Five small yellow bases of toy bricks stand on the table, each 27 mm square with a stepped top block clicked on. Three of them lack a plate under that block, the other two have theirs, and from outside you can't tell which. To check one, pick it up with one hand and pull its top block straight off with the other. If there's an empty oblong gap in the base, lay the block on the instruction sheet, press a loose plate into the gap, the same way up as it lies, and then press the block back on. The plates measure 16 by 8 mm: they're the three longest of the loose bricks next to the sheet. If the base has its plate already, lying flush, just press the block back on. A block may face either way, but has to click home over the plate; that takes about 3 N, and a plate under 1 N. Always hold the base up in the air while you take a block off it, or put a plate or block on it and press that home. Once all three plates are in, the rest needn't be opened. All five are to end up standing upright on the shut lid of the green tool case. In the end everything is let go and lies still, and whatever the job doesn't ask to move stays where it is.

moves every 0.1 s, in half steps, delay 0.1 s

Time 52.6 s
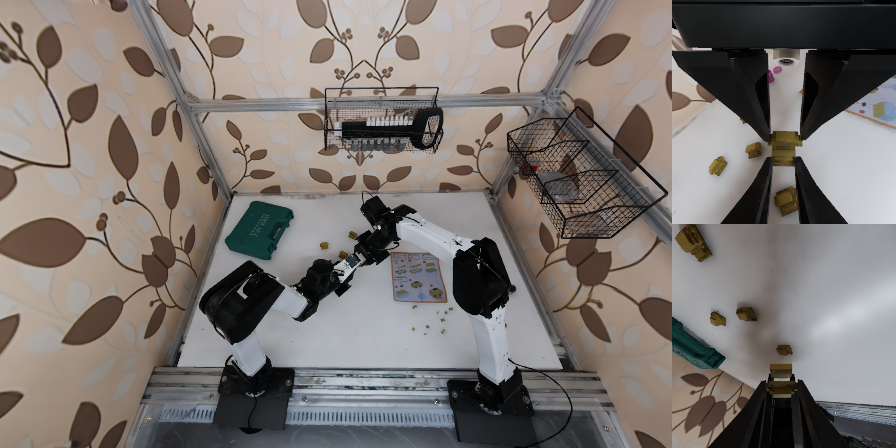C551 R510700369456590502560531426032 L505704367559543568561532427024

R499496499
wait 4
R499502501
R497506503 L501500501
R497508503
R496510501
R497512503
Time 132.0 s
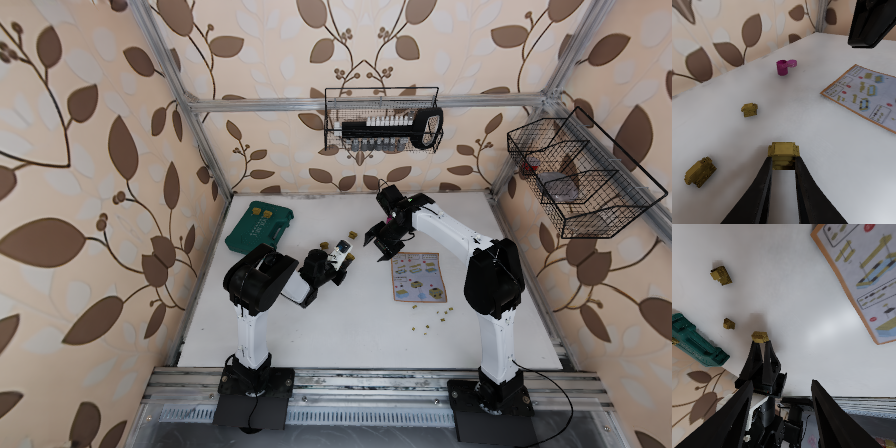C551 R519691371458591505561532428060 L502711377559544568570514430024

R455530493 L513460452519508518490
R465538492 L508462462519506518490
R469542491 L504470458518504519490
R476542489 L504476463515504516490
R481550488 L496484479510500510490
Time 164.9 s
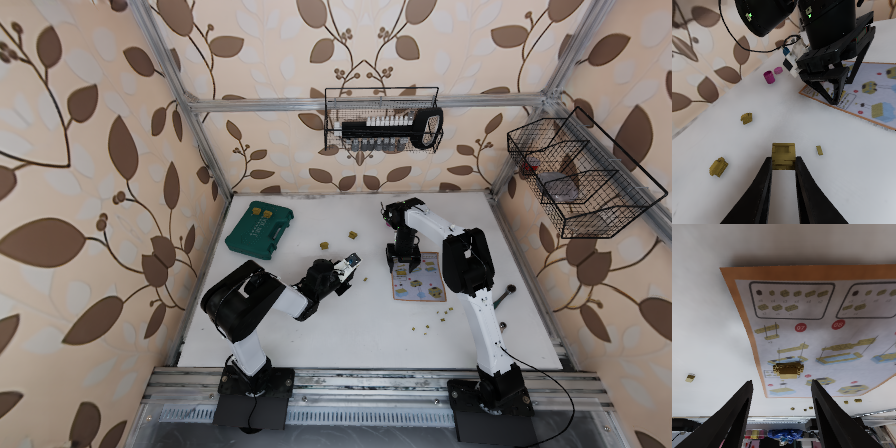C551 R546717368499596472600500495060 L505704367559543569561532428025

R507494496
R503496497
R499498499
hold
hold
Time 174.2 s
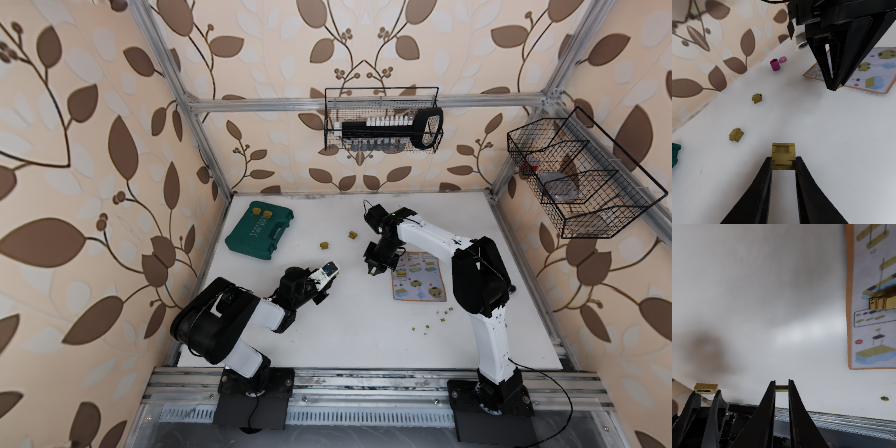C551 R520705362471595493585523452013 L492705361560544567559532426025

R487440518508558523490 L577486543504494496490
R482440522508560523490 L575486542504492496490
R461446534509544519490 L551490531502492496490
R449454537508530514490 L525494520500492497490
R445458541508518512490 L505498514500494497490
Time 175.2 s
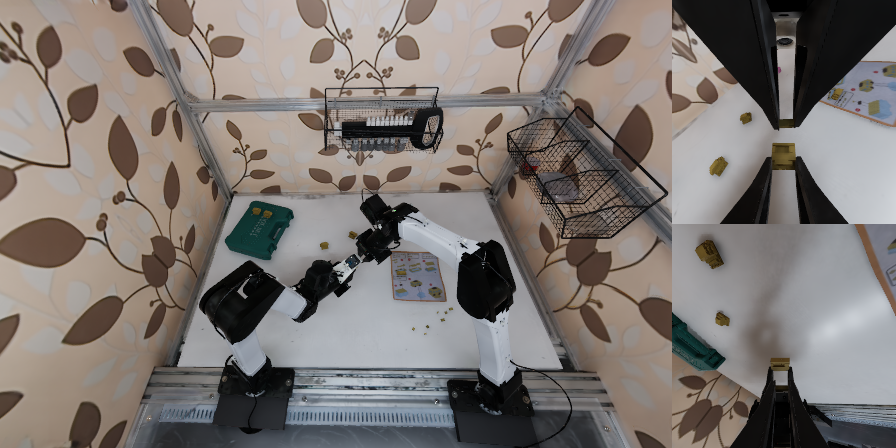C551 R511696368461592506561531427013 L505704366559543568560533427025

R480504511506500503490 L503496503
R481504515508500503490 L501496501
R480504516510500505490 L501496501
R481506518510500505490
R484504515508500503490
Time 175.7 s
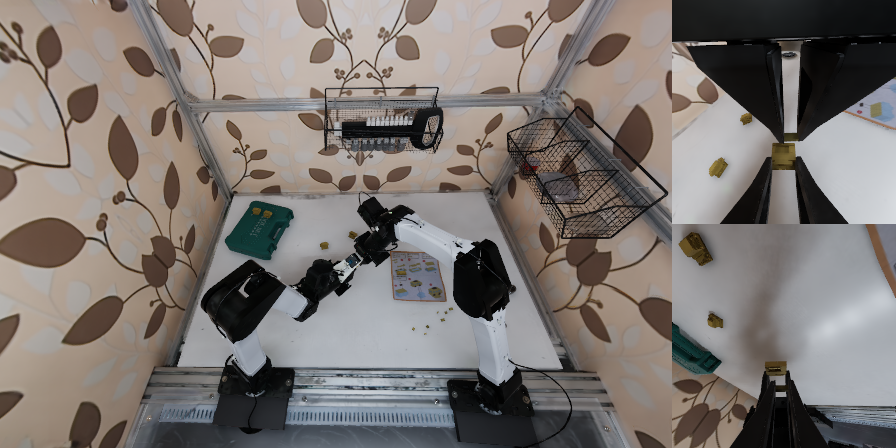C551 R510699368462592505561529427013 L505704367559542568561532427025

R487504512507500502490
R488502511507500502490
R488498511507500502490
R488496511508500503490
R488496511508500503490
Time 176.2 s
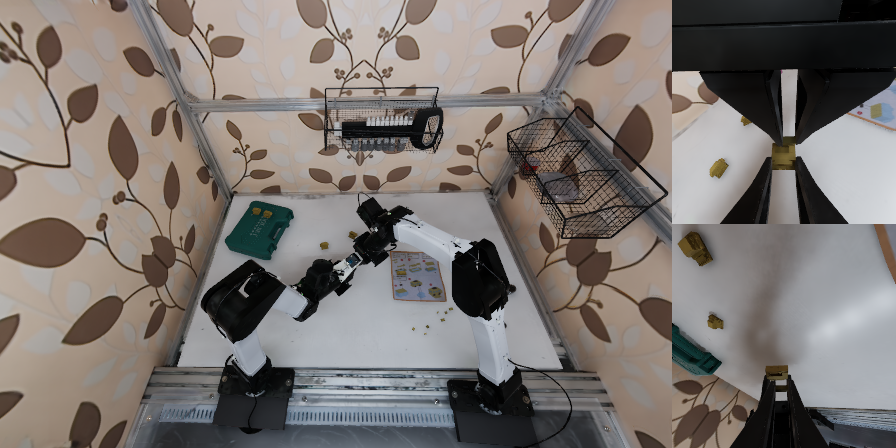C551 R510700368462592505561530427013 L505704367560542569561532427025

R490496510506500503490
R494498505
hold
hold
hold
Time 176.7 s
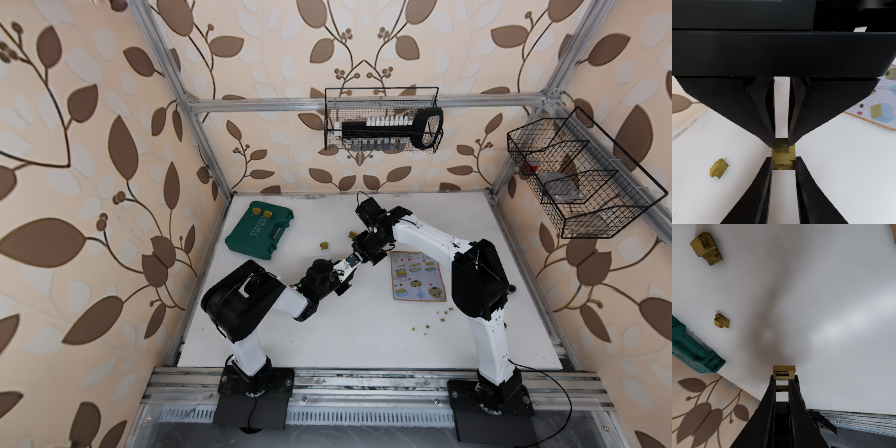C551 R508700369461592508561532427013 L505704367560542569561532428025

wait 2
R500504500 L501500501
R500508500
R500510500
R499512501
R500514500
R499514499
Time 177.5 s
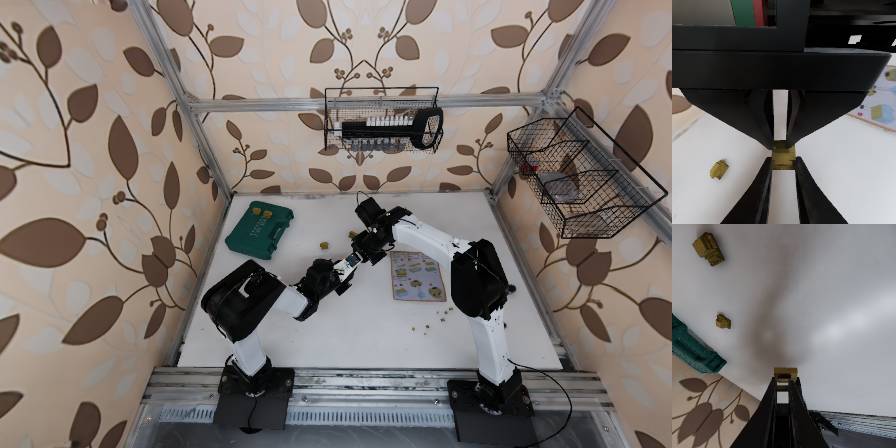C551 R508700370460591508561533428013 L505703367560542569561532428024

R500514497
R500514497
R502514496
R502512496
R503512494
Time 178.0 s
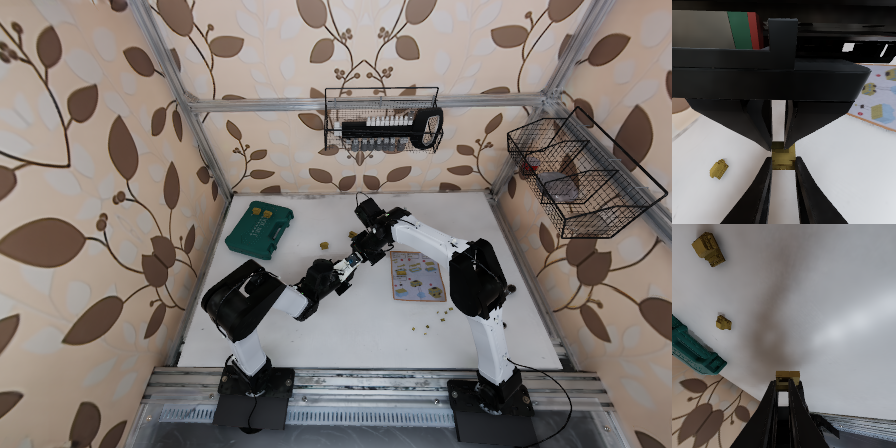C551 R507701371460591509560533428013 L505704367559542569561532428024

R503512494
R503512494
R503510494
R502506496
hold
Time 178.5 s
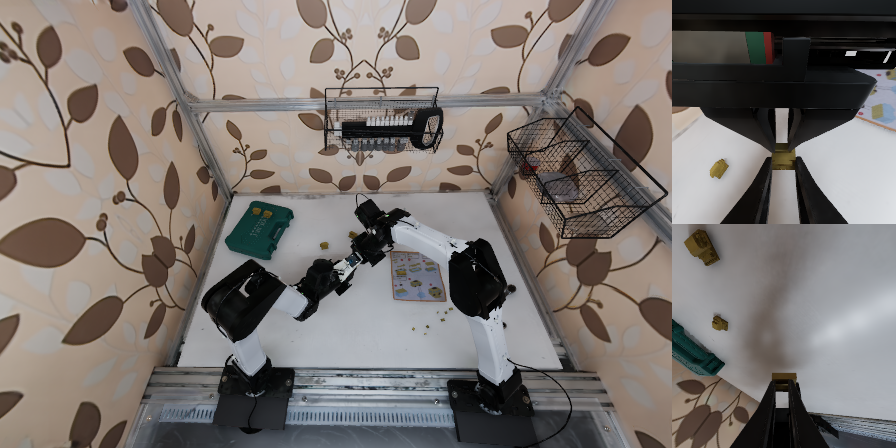C551 R508702370460591508561532427013 L505704367559542569561532428024

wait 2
R500504500
R499508501
R497512503
R497516503
R496524507500502500490
R494530508500504500490 L503496500
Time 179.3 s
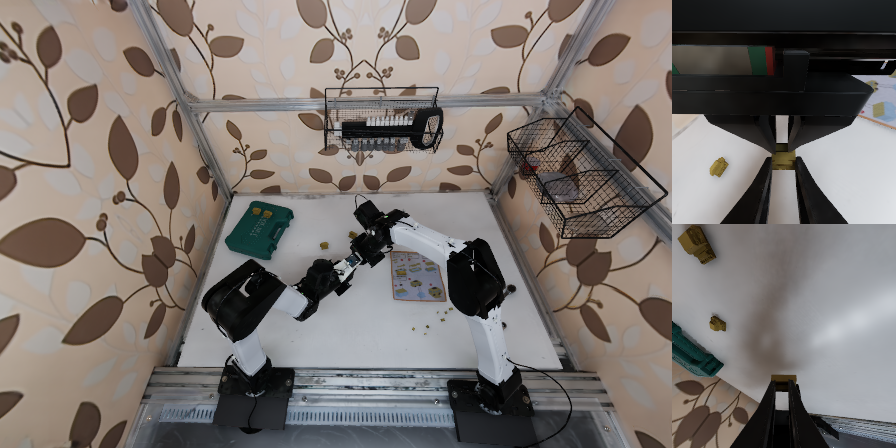C551 R507704370460591507561532427013 L505705367558543569561532428024

R488550514509508495490 L504492502
R485566519517512486490 L506488503
R487566521522512485490 L508480503504502493490
R492560524524514485490 L514470503507502490490
R501546524513510485490 L521456505512506486490
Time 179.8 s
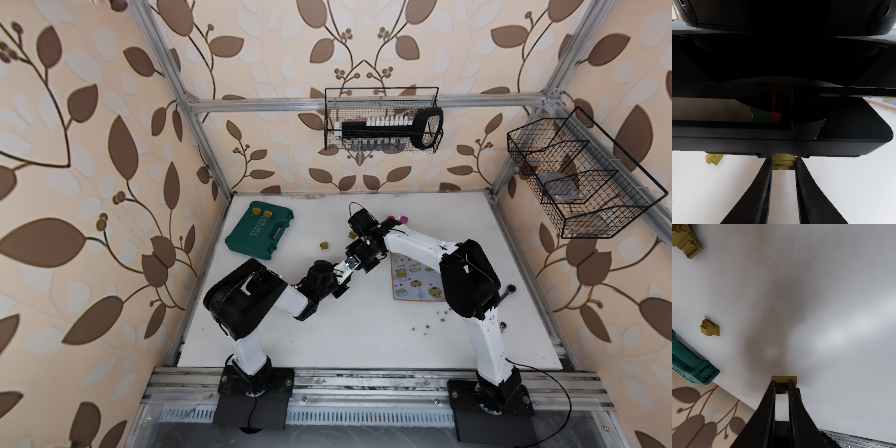C551 R503710369461591512559535427013 L501710367553551568561532428025

R506538527506508478490 L527450508515506483490
R515512524511508476490 L529446511515506483490
R526490516513508476490 L532446508515508483490
R537470507513506482490 L535448502516510485490
R542448501509504486490 L535448502515510486490
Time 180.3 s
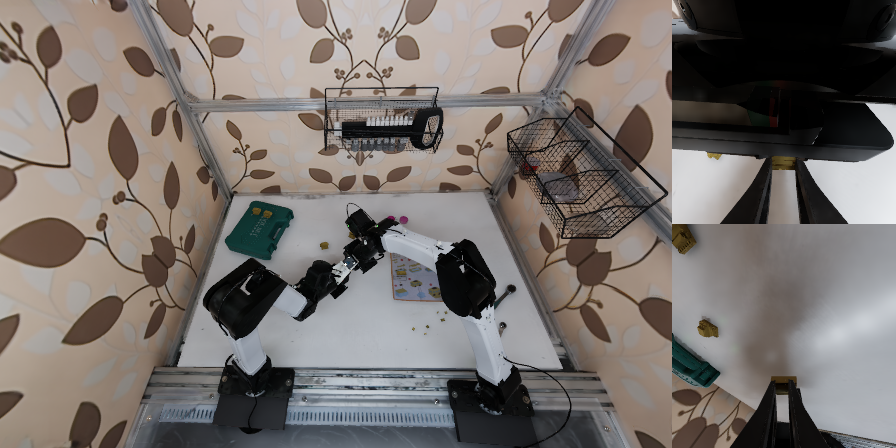C551 R503709370463592512559533426013 L501710367553550568563531429025

R537454501509504489490 L530454502513508488490
R525464504507502493490 L518466505509506492490
R514476503506500497490 L508476506506502495490
R508484503 L504484504
R508486503 L501488504
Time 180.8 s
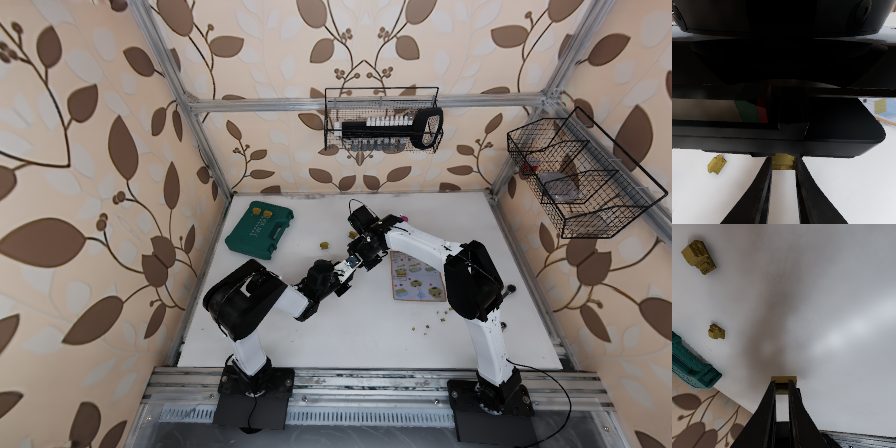C551 R506705370467593515559532426013 L505706367558545569561532428025

R508486503 L501488504
R508486503 L501488504
R508488503 L501490504
R507490502 L501492504
R507492502 L501494504
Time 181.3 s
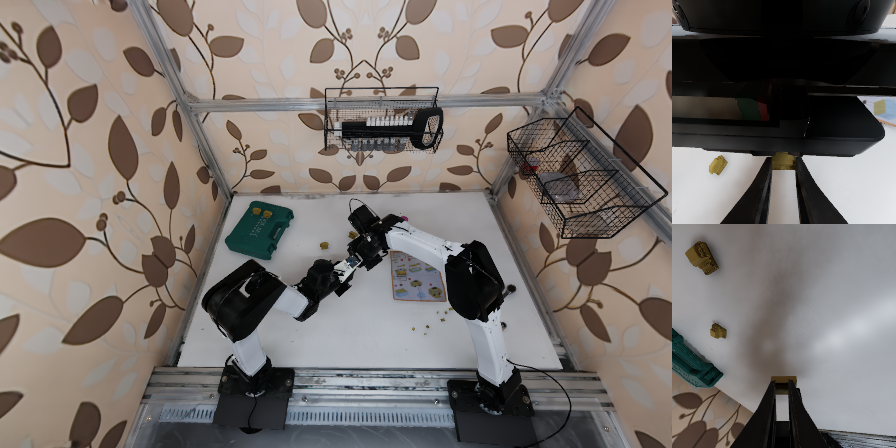C551 R507704370467593515559533426013 L505705367558544569561532428025

R507492502 L501494504
R500516508502500493490 L500494503
R493542513500500489490 L500496503
R485564519498500486490 L501496501
R481588521493498484490
R485590519491498484490 L509492497
R494594517491498481490 L519486493507506496490
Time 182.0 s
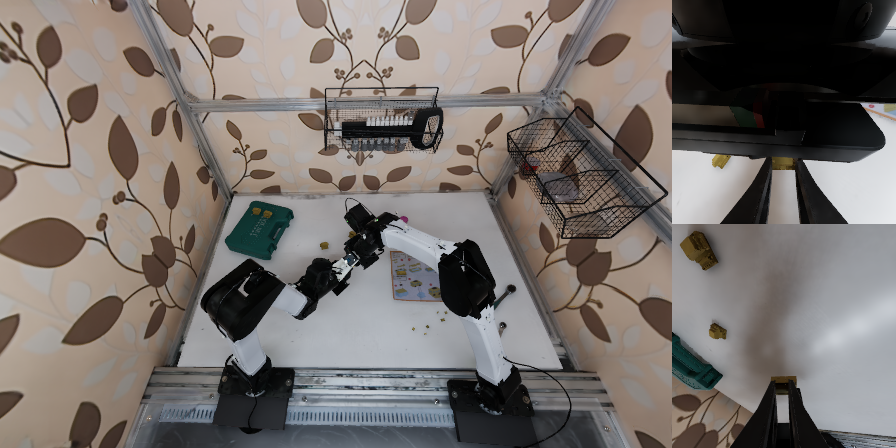C551 R503706371467594512559530426013 L502707369554547570564531429024

R502584514495500480490 L527478491510510493490
R508578514501502480490 L533472491513512493490
R520544509506504480490 L536466491514514492490
R530516502510504482490 L536466491516514491490
R537488495510504485490 L536466491516514491490
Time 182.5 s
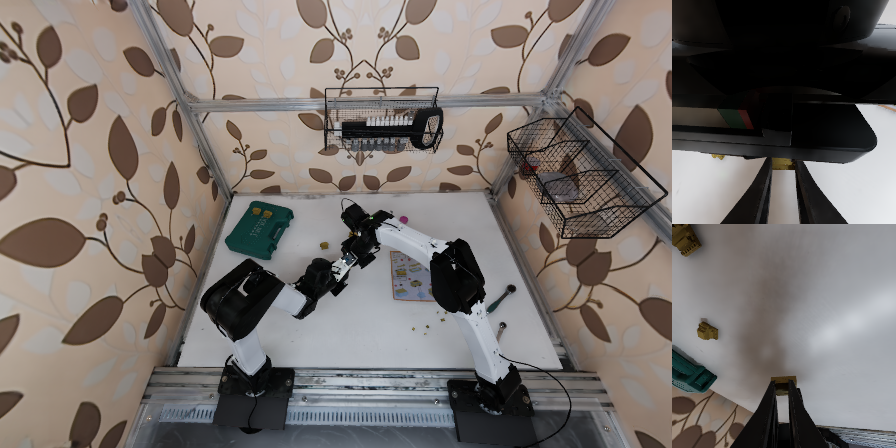C551 R502708371467594506561526425013 L500709368552550569565529430024

R544462491510504488490 L534466492517514492490
R533468497509502489490 L526470498514510495490
R521480496504500493490 L514482498510506496490
R510496496 L506496497
R507502496 L500504497
